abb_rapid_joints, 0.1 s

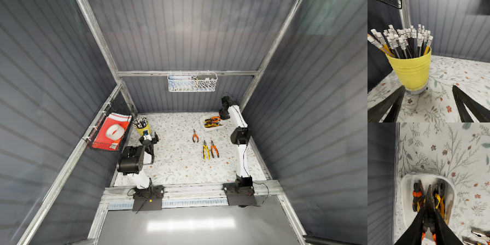R joints 1 146 151 -77 6 78, 554 -308 127, 31 -10 -95, -93 -24 -28, 18. L joints 1 99 19 70 -11 -3, 401 344 117, 96 21 -16, 22 -97 4, 89. Camera -119 76 884, 64 -2 -77, -4 -100 0
T_ROB_R: MoveAbsJ [1.1,145.7,151.4,-76.8,6.3,77.7], vmax, fine, tool0;
T_ROB_R: g_MoveTo 18.2;
T_ROB_L: MoveAbsJ [1.1,98.7,19.4,70.3,-11.4,-3.4], vmax, fine, tool0;
T_ROB_L: g_MoveTo 88.8;

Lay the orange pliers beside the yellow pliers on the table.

T_ROB_R: MoveAbsJ [-1.9,141.6,143.5,-72.3,3.7,66.8], vmax, fine, tool0;
T_ROB_R: g_MoveTo 0.0;
